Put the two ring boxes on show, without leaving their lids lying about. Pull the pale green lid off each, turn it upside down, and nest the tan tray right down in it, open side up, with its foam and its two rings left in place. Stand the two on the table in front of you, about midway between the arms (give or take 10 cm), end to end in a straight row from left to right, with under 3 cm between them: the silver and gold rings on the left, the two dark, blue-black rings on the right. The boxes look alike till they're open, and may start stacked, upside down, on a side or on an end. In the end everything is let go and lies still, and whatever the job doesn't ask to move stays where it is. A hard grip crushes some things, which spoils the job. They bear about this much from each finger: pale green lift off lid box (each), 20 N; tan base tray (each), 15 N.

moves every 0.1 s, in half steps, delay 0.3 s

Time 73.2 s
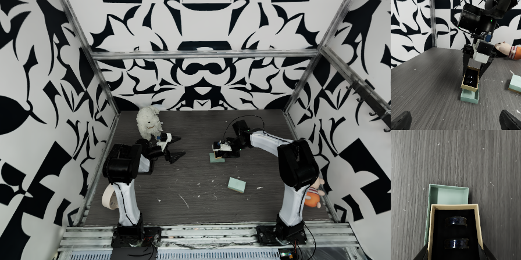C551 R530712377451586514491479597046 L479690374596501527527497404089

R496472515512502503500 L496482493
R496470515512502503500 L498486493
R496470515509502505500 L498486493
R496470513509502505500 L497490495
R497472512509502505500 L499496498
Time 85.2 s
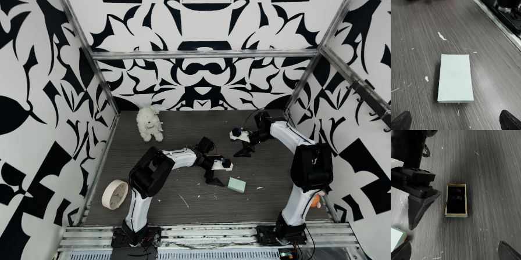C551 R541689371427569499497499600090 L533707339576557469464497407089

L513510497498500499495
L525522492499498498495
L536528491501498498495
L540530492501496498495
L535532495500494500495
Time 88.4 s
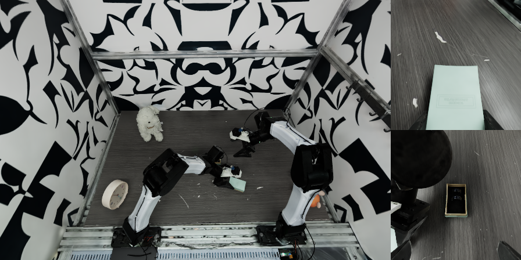C551 R541689371427569499498499600090 L544718335577556470465498406050

L497502497
L497502497
L497502497
L497502497
L497502497
L497502497
R498500501506500502500 L497492497
R497498503512498503500 L497482497
R493496502524496509500 L487462501492498500500
R488492499534496512500 L480442505486494498500
R485486502544494514500 L464426511476488495500
R482480512551492516500 L454410523468482489500
R479480515553492517500 L450400532463478483500
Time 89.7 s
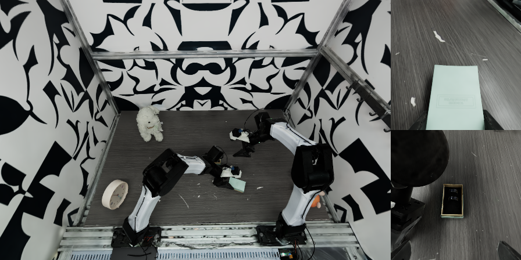C551 R540690372426568503497493600090 L543718335576557469466495406050

R479482515553490517500 L450398532460478480500
R479480515554490515500 L455402527458478480500
R479476517556490516500 L460406524456480477500
R477476516556490516500 L466408524456480477500
R477474514556490516500 L472408527459478476500
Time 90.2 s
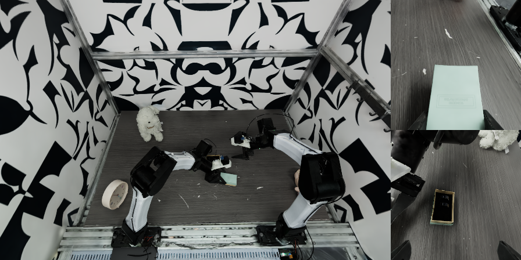C551 R539689371421559517496468595090 L531710339581550469481473406050

R477474514556488514500 L472406532461478475500
R476472512558488514500 L474406534463478475500
R474470511558486514500 L475406537465478476500
R475470508558486514500 L475406537465478476500
R475466509561486513500 L476408535465478476500
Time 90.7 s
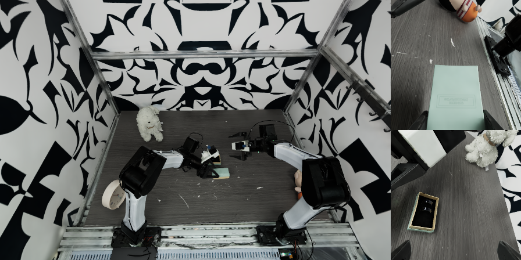C551 R537687373416546528496443582090 L522703343589537472496444417050

R473472507559486512500 L475408537467478476500
R474476505557486512500 L477408539469478477500
R474484505555488511500 L477408539469478477500
R476490504554488509500 L477408539471478477500
R477488502554488509500 L475410539471478477500
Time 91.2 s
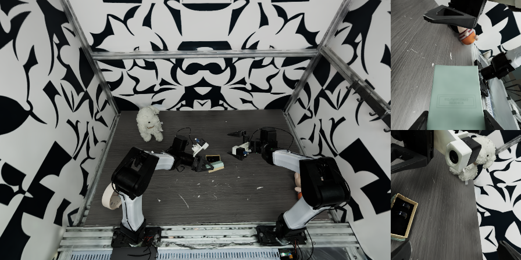C551 R534683374411529534497420559090 L515696348595524480507421439050

R479486502556488509500 L479410540473478478500
R479486500556488509500 L479412538472478480500
R478488496554490509500 L485418537472476480500
R475486493554490507500 L489422539472474482500
R472486488550490508500 L491428541476472483500
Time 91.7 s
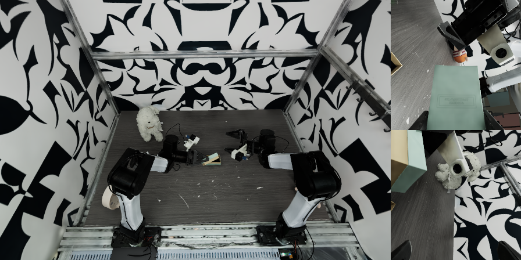C551 R531681375407513534499406533090 L509691354599513492510406467050

R473488486544492506500 L493432542480474484500
R477490487534496505500 L492436537489478487500
R479490488526498505500 L494440529497482487500
R480496488518500503500 L495442526505486489500
R481504486512502503500 L496444522509488490500
